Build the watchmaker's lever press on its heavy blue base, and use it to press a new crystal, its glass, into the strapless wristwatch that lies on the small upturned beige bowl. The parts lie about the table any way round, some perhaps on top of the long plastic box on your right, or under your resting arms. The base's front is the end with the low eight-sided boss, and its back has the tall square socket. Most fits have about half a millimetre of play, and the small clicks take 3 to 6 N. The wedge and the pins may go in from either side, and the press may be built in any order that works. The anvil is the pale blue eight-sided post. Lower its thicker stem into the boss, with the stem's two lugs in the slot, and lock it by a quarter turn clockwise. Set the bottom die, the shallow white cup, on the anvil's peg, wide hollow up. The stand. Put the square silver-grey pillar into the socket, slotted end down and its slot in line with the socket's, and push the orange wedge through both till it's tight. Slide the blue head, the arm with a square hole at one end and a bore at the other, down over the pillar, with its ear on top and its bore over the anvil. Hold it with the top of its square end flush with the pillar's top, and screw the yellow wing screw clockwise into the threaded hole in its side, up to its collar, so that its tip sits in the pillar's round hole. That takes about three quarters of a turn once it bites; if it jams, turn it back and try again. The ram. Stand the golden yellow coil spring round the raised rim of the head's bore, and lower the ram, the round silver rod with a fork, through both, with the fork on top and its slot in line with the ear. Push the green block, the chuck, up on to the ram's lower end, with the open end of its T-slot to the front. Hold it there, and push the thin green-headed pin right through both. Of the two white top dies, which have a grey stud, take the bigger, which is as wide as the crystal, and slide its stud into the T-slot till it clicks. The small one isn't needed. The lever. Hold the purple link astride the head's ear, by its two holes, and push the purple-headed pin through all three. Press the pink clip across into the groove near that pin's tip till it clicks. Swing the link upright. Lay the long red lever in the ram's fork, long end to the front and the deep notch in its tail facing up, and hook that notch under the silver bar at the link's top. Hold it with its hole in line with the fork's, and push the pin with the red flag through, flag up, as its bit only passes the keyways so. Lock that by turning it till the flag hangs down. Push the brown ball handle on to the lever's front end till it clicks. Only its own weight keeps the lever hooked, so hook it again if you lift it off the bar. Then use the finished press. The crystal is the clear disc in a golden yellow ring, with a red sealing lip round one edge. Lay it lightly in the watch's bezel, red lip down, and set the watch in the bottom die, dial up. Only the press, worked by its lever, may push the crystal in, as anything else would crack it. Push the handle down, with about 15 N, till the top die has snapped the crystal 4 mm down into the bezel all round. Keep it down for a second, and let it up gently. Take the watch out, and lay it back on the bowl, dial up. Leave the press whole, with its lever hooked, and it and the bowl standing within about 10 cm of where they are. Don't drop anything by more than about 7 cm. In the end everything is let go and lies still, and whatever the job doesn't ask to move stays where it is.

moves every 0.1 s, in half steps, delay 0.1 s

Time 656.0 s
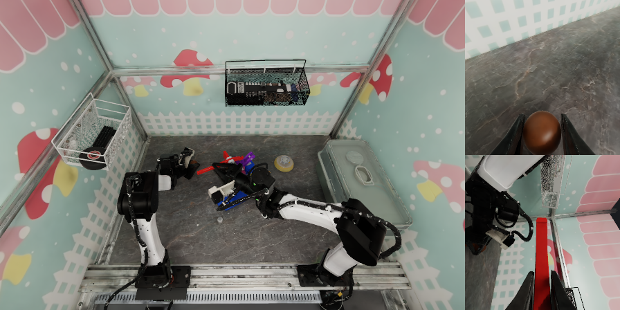C551 R484648355416494554509401504017 L455709404548548573583501444038

L488510480504506496500
L487504479504504496500
L487502476506504497500
L484502474
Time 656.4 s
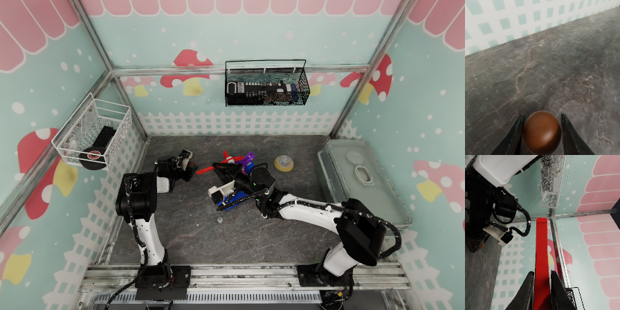C551 R484648355416494554509401504017 L453710402550547573583500444038

L484502474503504497500
L485502475503506497500
L485504475503506497500
L487506473504506498500
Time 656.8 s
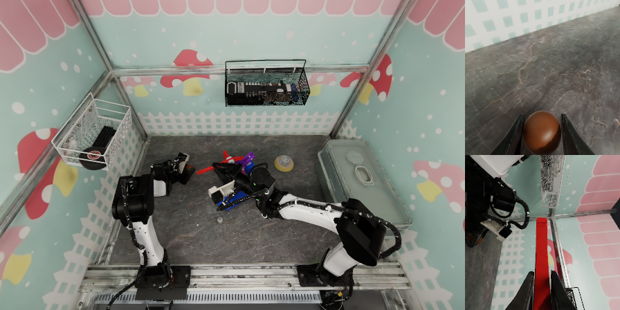C551 R484648355416494554509401504017 L449710397549546574583500444038

L487510473
L488514475
L487518476
L488524478
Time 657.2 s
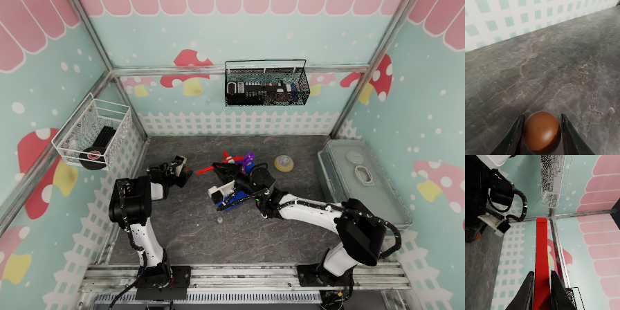C551 R484648355416494554509401504017 L447710394550544574583501444038

L491524480
L492528482
L492532482493500499500
L492534482493500499500
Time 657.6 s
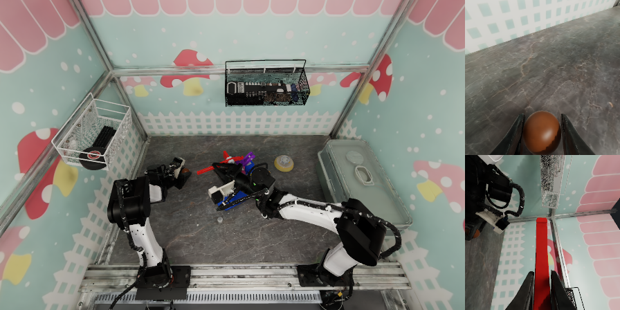C551 R484648355416494554509401504017 L446710392551542575582503443038

L492540479490500499500
L491544478489498497500
L492546479489498497500
L494546480486498498500
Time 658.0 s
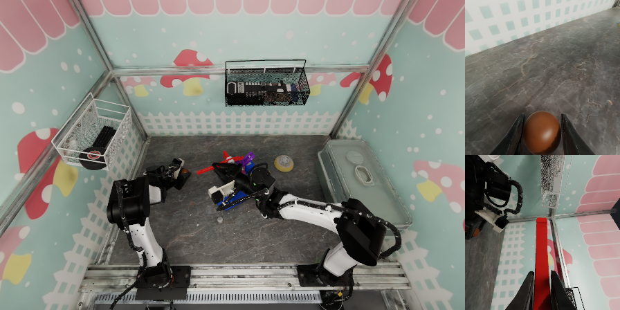C551 R484648355416494554509401504017 L445710392551541576582504442038

L494546483486498498500
L494546483486498498500
L494546483486498498500
L494546483486498498500
L495546485486498498500
